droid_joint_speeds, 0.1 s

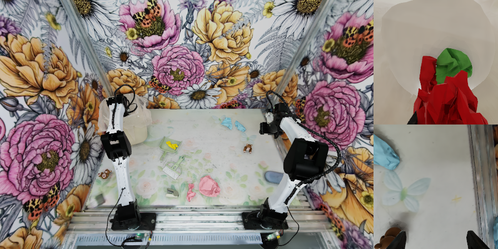R joints -14 108 87 -45 0 -8, 439 -417 131, 40 -11 -91, -13 -99 7, 63. L joints 13 147 150 -88 0 0, 491 414 101, 7 2 -100, 21 -98 -1, 44. Camera -128 56 880, 64 0 -77, 0 -100 -1

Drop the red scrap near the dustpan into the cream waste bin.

[0.00, 0.00, 0.00, 0.00, 0.00, 0.00, 0.32, -0.01, -0.25, -0.58, 0.42, -0.01, -0.01, 1.00]
